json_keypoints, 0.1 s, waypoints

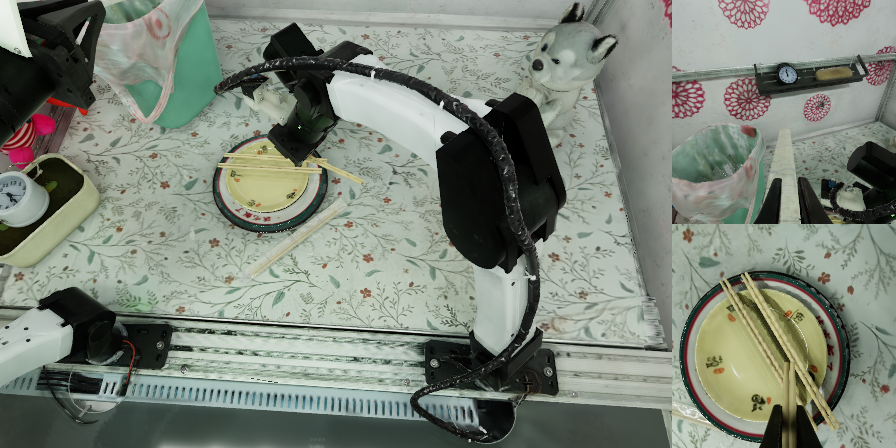R 324 34 110, 17 38 -91, 84 -53 -6, 8. L 260 199 421, 95 -30 -7, -30 -95 -5, 13. Camera -98 -76 717, 43 3 -90, 6 -100 -1
{"right": {"points": [304.2, -10.8, 219.7, 312.8, 41.6, 111.2, 336.1, 26.9, 109.5]}, "left": {"points": [145.5, 235.5, 430.0, 254.6, 183.8, 420.3, 264.6, 215.0, 421.9]}}

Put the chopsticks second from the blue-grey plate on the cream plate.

{"right": {"points": [299.2, 42.9, 209.7, 296.3, 106.8, 107.6, 316.0, 103.6, 107.1]}, "left": {"points": [177.3, 283.3, 448.6, 285.3, 233.4, 430.1, 292.3, 252.1, 431.4]}}
